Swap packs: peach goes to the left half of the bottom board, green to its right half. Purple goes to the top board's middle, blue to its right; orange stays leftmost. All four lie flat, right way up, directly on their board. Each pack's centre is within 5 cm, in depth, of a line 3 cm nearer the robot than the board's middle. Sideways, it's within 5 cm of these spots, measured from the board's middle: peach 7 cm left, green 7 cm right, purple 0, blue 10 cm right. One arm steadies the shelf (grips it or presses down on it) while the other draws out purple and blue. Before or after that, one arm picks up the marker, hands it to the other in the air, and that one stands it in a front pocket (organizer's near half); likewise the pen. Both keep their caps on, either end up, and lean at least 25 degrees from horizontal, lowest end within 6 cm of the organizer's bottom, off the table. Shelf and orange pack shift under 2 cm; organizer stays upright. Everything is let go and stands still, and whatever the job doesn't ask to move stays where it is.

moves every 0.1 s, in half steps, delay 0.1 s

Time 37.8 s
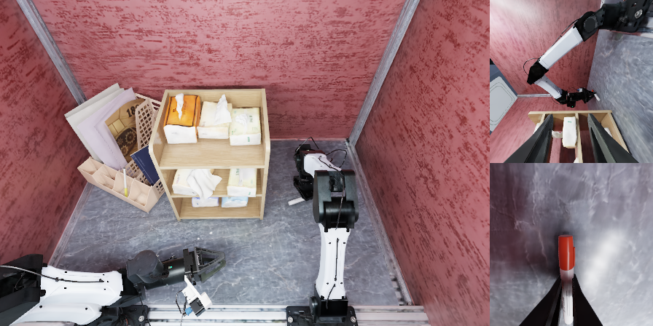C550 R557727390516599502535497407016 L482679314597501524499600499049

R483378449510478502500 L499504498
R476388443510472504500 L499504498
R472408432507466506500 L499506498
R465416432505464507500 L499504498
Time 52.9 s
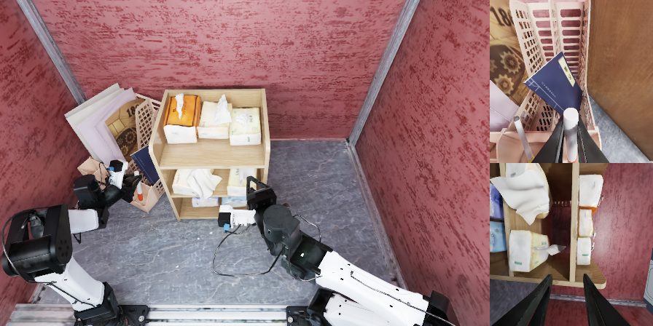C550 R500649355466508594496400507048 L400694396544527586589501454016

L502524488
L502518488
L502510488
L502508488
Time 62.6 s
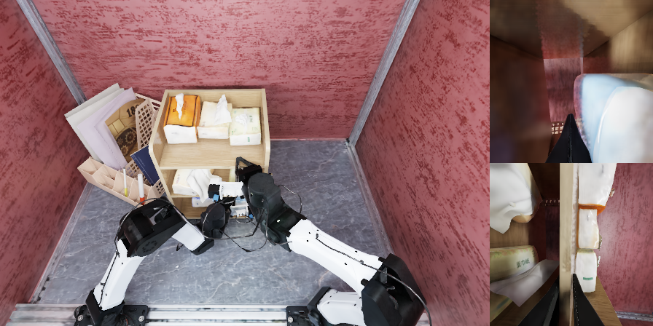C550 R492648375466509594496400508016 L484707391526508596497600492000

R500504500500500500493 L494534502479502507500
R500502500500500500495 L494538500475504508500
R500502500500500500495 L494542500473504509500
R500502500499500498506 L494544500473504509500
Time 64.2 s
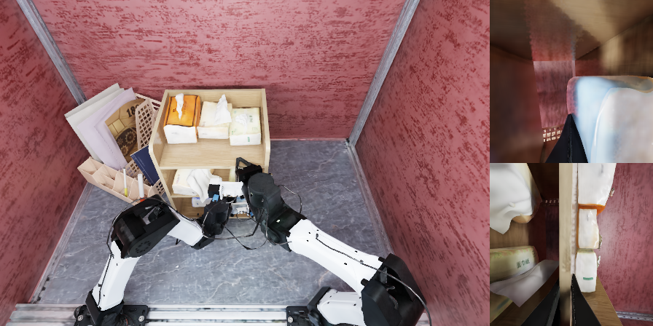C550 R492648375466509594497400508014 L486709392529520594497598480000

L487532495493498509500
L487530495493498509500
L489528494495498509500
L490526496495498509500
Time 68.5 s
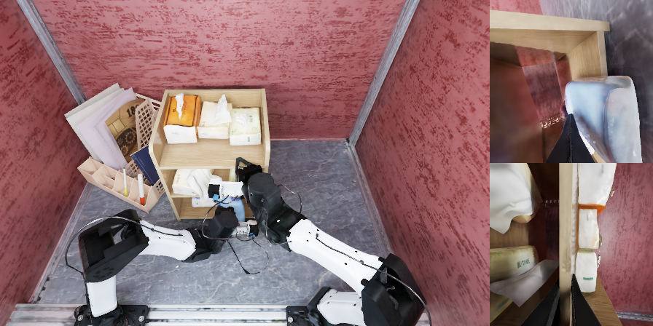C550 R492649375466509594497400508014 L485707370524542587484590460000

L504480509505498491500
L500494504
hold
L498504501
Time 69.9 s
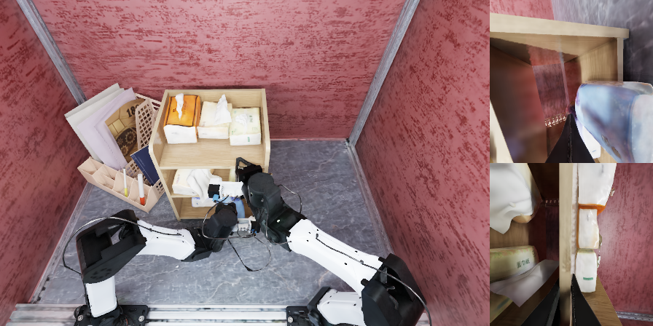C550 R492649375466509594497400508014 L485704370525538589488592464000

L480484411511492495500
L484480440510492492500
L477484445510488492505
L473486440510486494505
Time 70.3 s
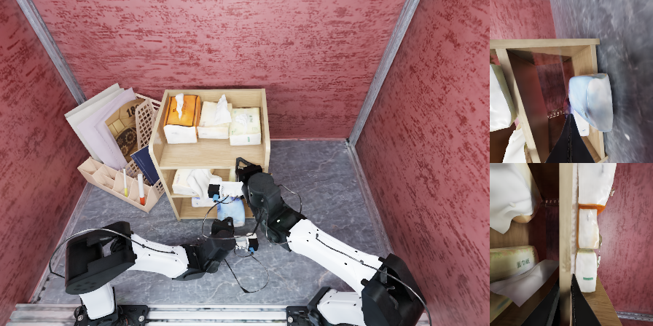C550 R492649375466509594497400508014 L483703357525535590488594467000

L474490448508488494505
L482506462507492495527
L482524482505490496527
L483538496506490498537
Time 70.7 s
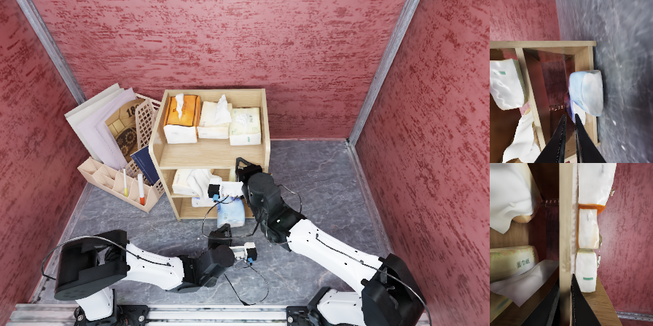C550 R492649375466509594497400508014 L482702349524530592491595471020

L490550502504494500524
L494544500503496501512
L496536502503498501524
L499528503504498500524
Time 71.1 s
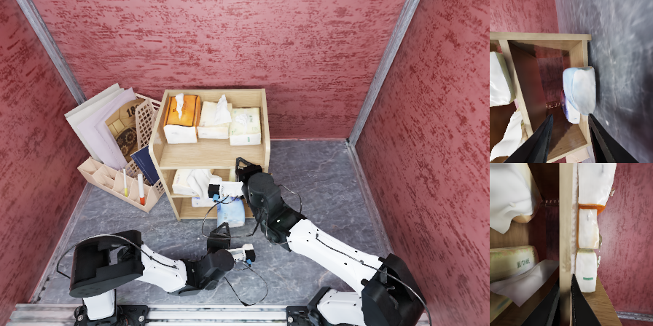C550 R492649375466509594497400508014 L480707349521529593493596472056

L497532503503500501512
L496532502
L494530500502500506520
L496530502502500506520
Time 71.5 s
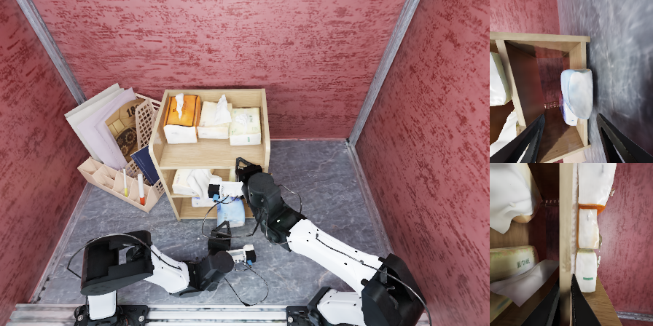C550 R492649375466509594497400508014 L481709350522527594496596474078

L494536502501500508510
L493536503501500508500
L491528504500500506500
L491522504500498506500
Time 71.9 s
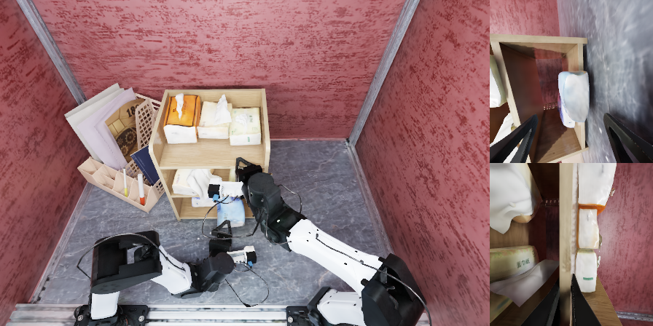C550 R492649375466509594497400508014 L481712350522526594496597474092

L490518502500498506500
L492520501499500509500
L492520501499500509500
L490522502499500509500
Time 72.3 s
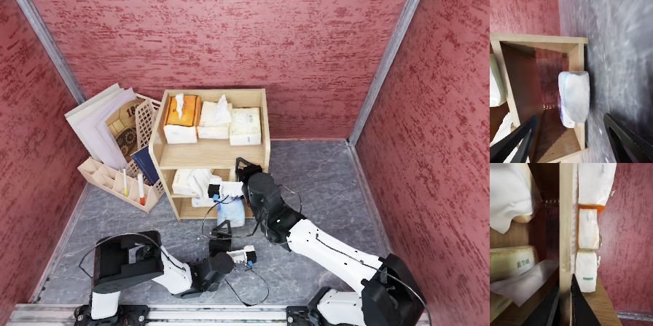C550 R492649375466509594497400508014 L481712350522525594497597475092

L491520499499500509500
L494512500499500507500
L497504499
hold
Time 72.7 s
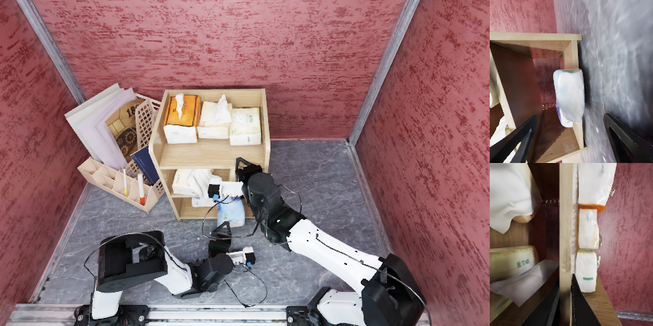C550 R492648375466509594497400508014 L480714350521526594493597475092

hold
R500502500500500500504 L506504515
L512508530
L521510541
L532506545
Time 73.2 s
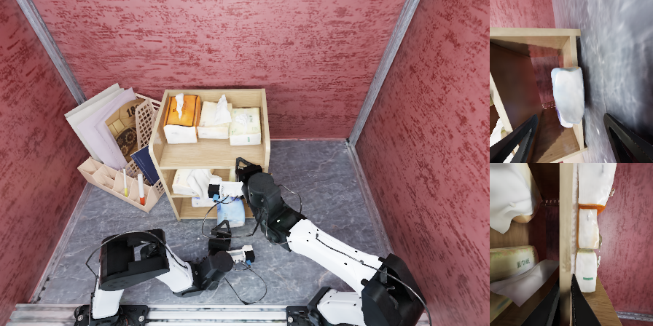C550 R492648375466509594497400508014 L480715353519527594492596474092

L529502544501506497500
L523502545501506497500
L518500544502506499500
L516500545502506499500
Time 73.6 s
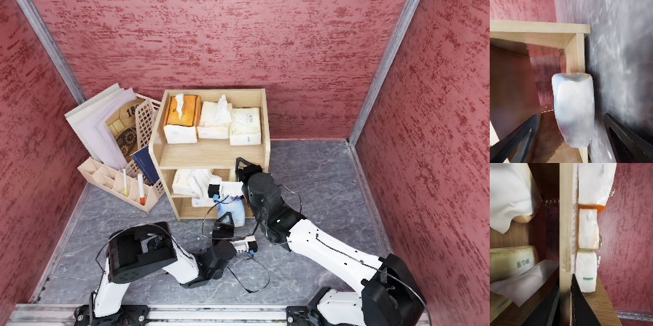C550 R492648375466509594497400508014 L482715361519525595494597475092

L516502528500508500500
L516502513500508500500
L518502501500508500494
L517502499499506498494
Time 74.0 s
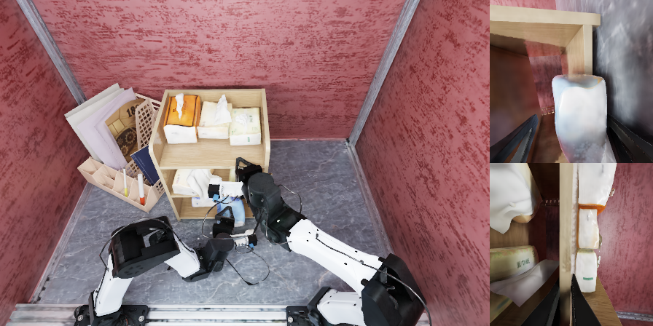C550 R492648375466509594497400508014 L482715365519525595493597476091

L515500500499506498488
L515498500500504496488
L513496501500504496488
L511496500501502497488
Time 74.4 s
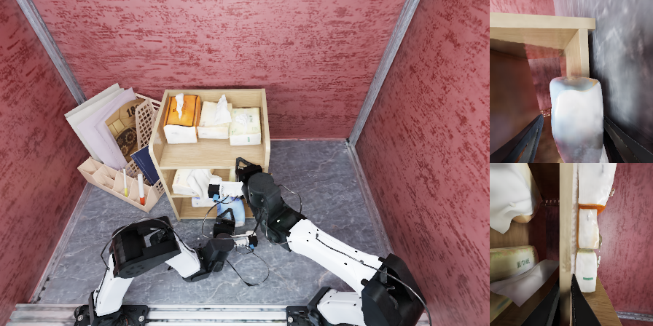C550 R492648375466509594497400508014 L483716365520526594492597476075

L506494500501502497488
L504494500501500497488
L503496501501500497488
L503496501501500497488
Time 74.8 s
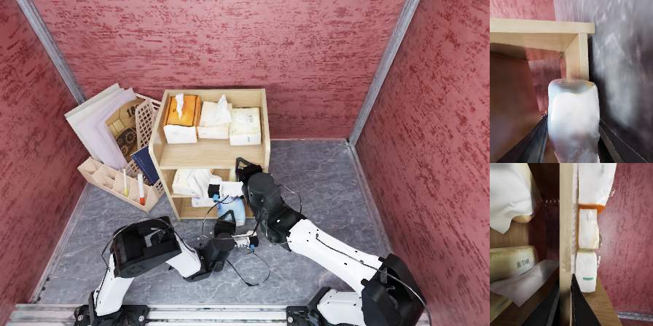C550 R492648375466509594497400508014 L484716365521526594492597475057

L503496501501500497488
L502494499501500497488
L500496500502500499488
L500496500500500500488
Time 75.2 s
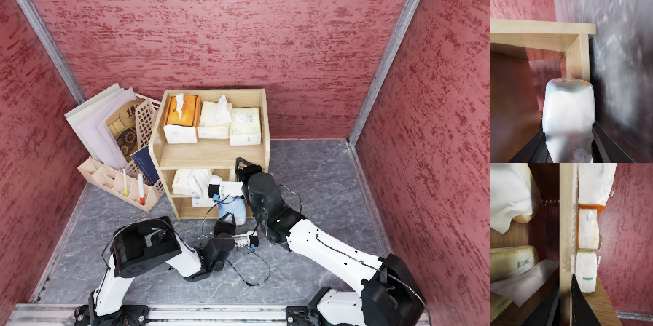C550 R492648375466509594497400508014 L484716365522525594493597476044

L500496500500500500488
L500498500500500500494
L500498500500500500494
L500490500504500498494
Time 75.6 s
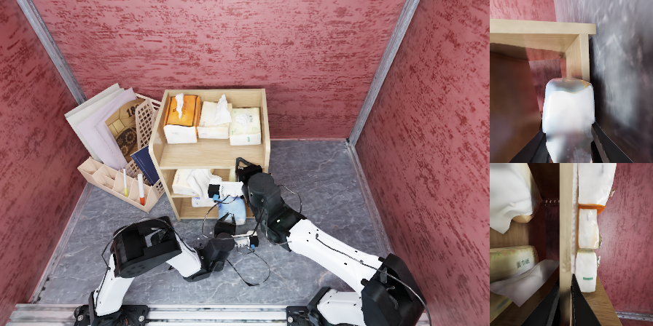C550 R492648375466509594497400508014 L484716365522525594493597476044

L499480498509500496504
L499474498514500497500
L497470497516498496500
L492470492516496498500
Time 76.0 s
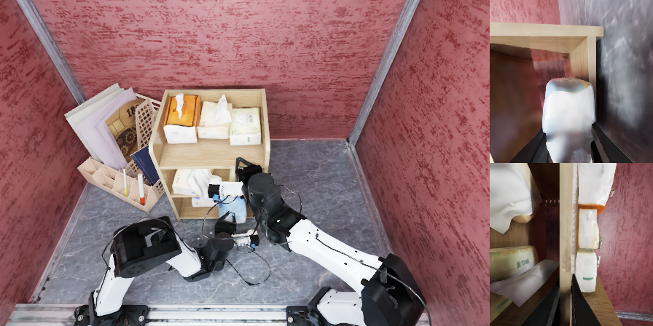C550 R492648375466509594497400508014 L485713366523521595494598479044

L490472487516496498500
L489478457511496500500
L489482431506498500500
L487484417
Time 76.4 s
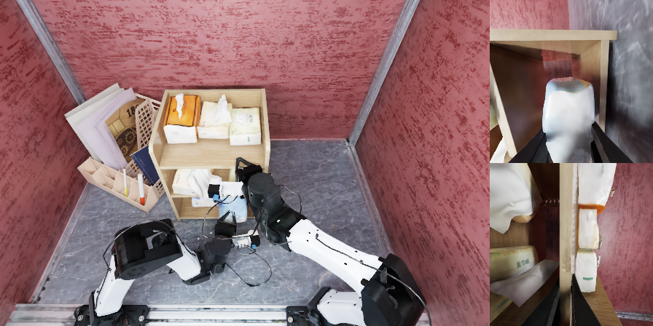C550 R492648375466509594497400508014 L485710362523515596495599485044

L488474414501496497500
L484462420501490493500
L480466424500488494500
L459474428497490497500
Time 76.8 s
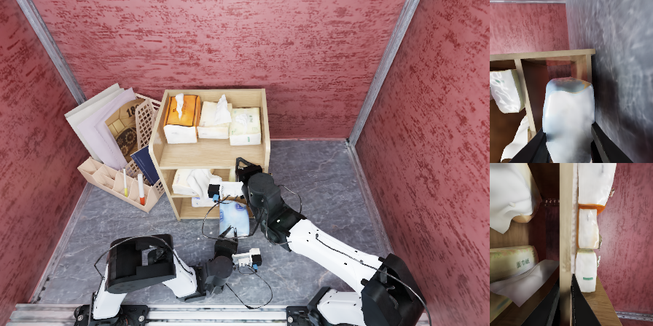C550 R492648375466509594497400508014 L487707346527515595494599486043

L439480430496494500500
L433482443496494502500
L420480464496498502500
L410482481496500502500
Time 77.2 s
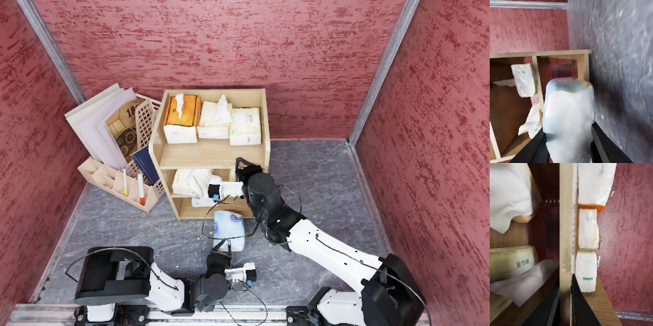C550 R492648375466509594497400508014 L482704336529517594494599485043

L397482491496504502500
R499500498500500500531 L402482493496508502500
R501500497500500500531 L409482494496512500500
R501496497500500506519 L432488498497510503500
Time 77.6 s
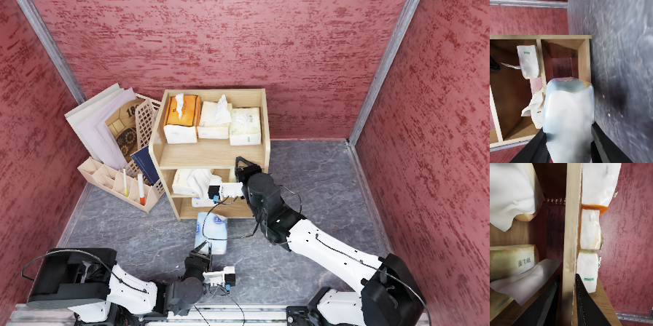C550 R492650375466511594492401508035 L467700333532518593494598483043

R502484499501500513500 L436492498498510505500
R500480500503500514500 L440498497497510508500
R504476468503500514500 L438502497498510510500
R510476440503500514500 L449506497498508512500
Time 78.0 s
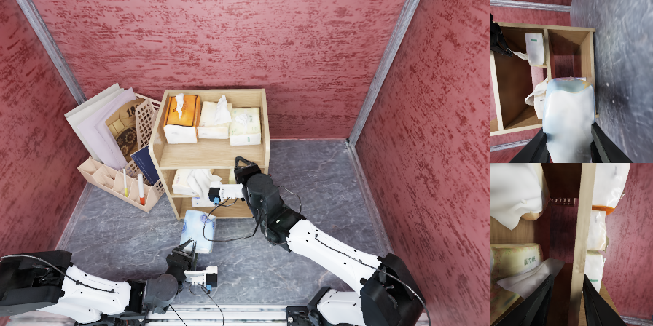C550 R493652375466512593491401510044 L456695333538517591497598483043

R511476443505502511500 L469516498497506514500
R515476437503504507500 L481522497498504516500
R521488435500508504500 L487524499497502514500
R524500421496508502500 L487520501498500512500
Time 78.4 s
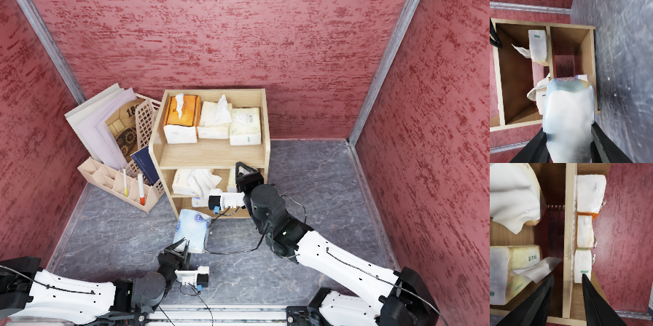C550 R492648365463508593495400507044 L454695332540518590495598482043

R528482441493514505494 L487516501499500507500
R533462469488524507494 L487512501498498505500
R533452497482532509488 L489508500
R531436507481532512488 L494502500
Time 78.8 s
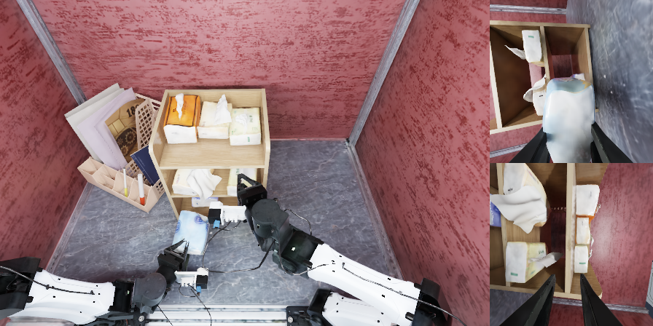C550 R494645356466510593497401510037 L453697332540520589491598482043

R530440509479532513488 L496502502
R528452510479532511489
R526460506478530509488
R526466505480526508489
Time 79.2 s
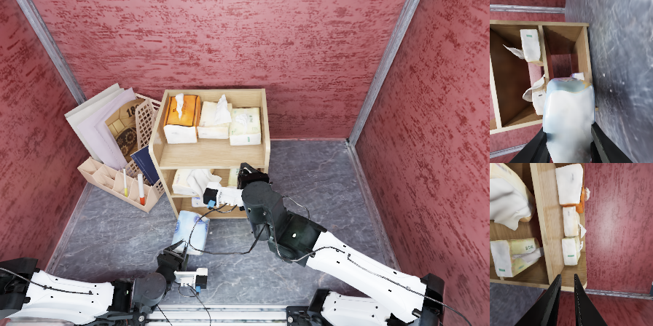C550 R496634358477516596506402518019 L452697332539521589490598481043

R524476501485522506494
R522478500487518505494
R519482499488516503495
R515476500491516504500
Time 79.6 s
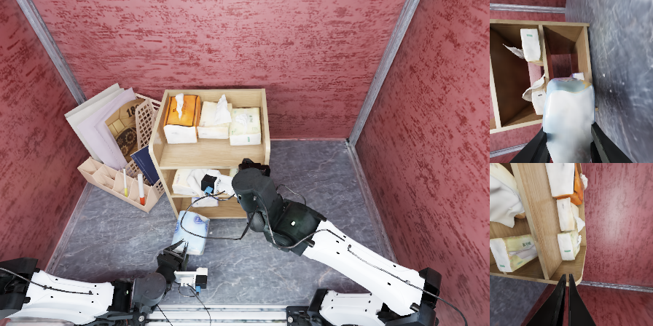C550 R498629359485524596511404526004 L452697332539521589491598481043

R517476499493514505500
R516482498495512504500
R516482498495512504496
R514478498495512504500
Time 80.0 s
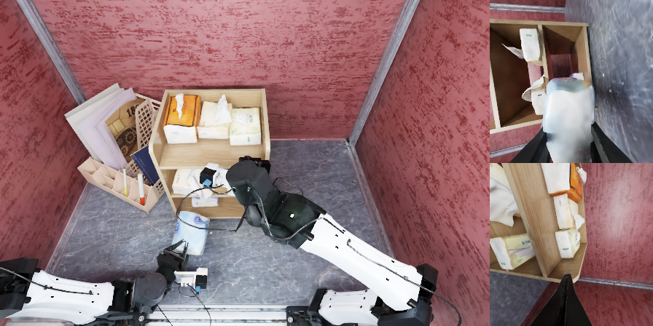C550 R498627359489527596513405528002 L452697332539521589491598481043

R513472501496512506500
R513478499498510505500
R514486498499510503500
R514492498501508502504
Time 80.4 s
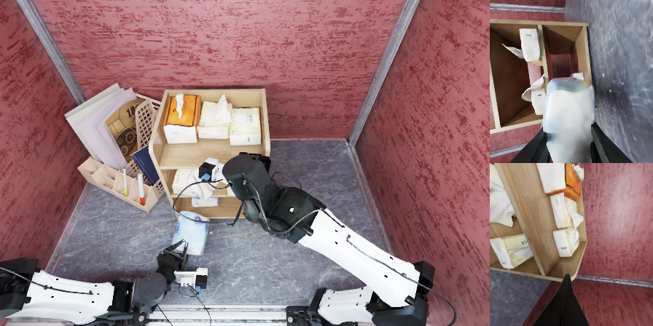C550 R499625359491529595516406531000 L452697332539521589491598481043

R511490500503506501500
R510486498503506501500
R511486500503506501500
R508486499503506501500
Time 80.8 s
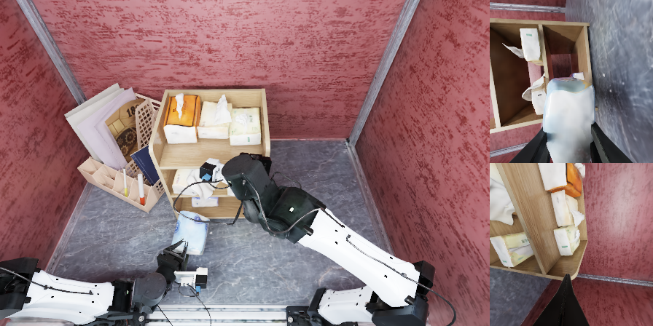C550 R499625359492530595516406531000 L452697332539521590491598481043

R504490500
hold
hold
hold
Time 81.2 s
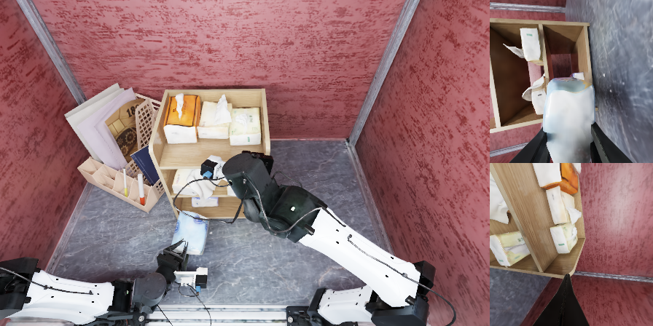C550 R500624359494529596517406529000 L452697332539521590491598481043

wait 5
R502500525495508498500
R507500553489516494500
R510502578483524490500
R519514587479528485500
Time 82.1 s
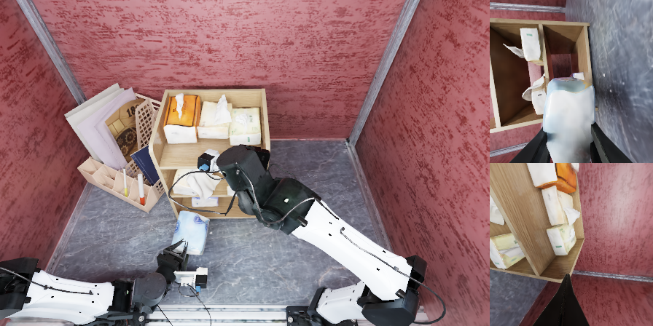C550 R500622364499530595518406530000 L452697332539521590491598481042

R516520565479522487500
R517524562482516488500
R519524566483514490500
R518520570485512491500
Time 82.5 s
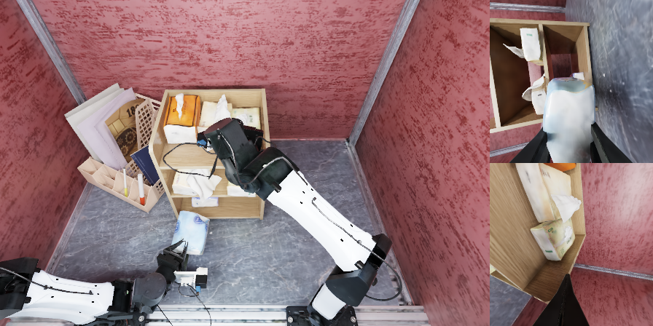C550 R501622377513537592517408535000 L452697332539521590491598481042

R510524576487508495500
R504530578487502495500
R500528574490498496500
R500526574490494496500
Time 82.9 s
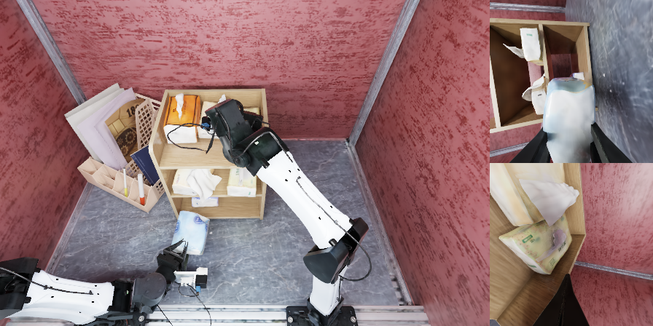C550 R503624390520540589518409537000 L452697332539521590491598481042

R497524572492492497500
R496516554493492499500
R496514532495494498500
R493510514495494498500
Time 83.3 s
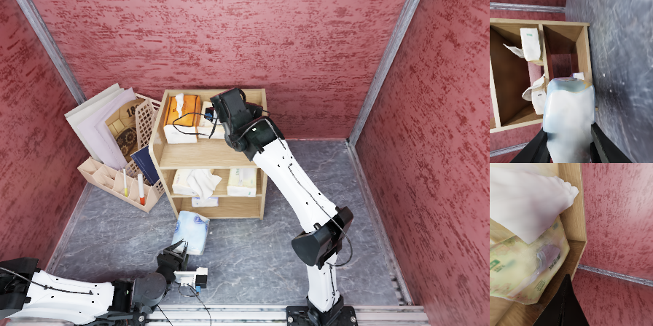C550 R503626400521542588518410539000 L452697332539521590491598481042

R498524505493494499500
R498540505490494498500
R498554505488494498500
R499544503492496501500
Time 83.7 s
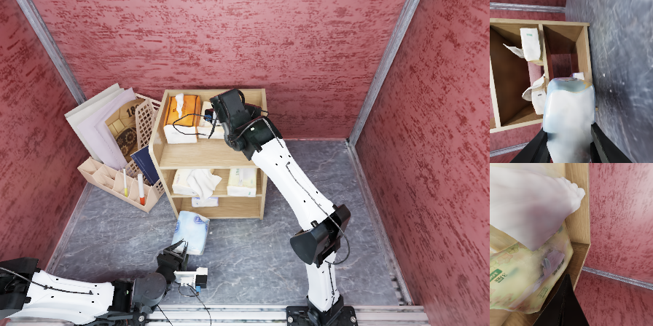C550 R502630401521545587516411542000 L452697332539521590491598481042

R502522499496496506500
R505512496499496507500
R505518496496496506500
R505524496493496505500
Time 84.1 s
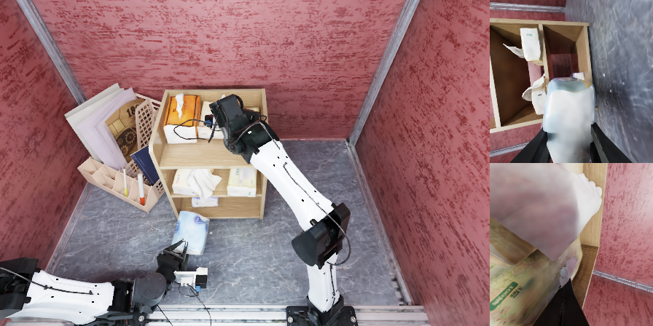C550 R502634401520546587516411543000 L452697332539521590491598481042

R506528498493498503500
R506534498490498502500
R506540498490498502500
R506540498487496501500
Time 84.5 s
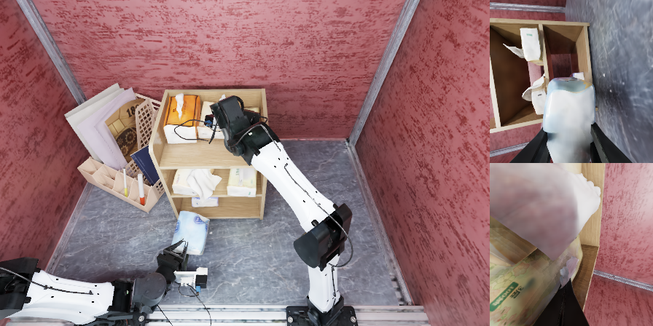C550 R502634401520545587517411542000 L452697332539521590491598481042

R506540498487496501500
R506538498487496499500
R506538498487496499500
R506538498487496499500
R506538498487496499500
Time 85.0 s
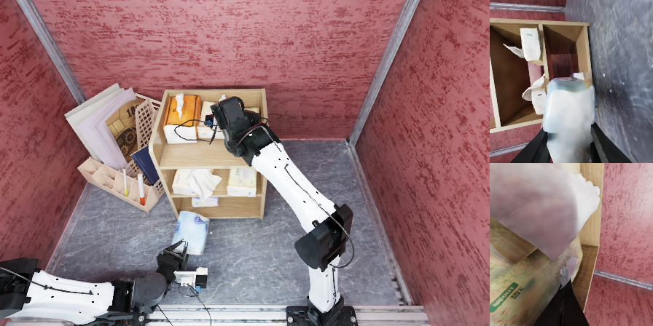C550 R502634401519545587518411541000 L452697332539521590491598481042

R505538496486496497500
R505536496487498495500
R506536498487500495500
R504534498489500494500
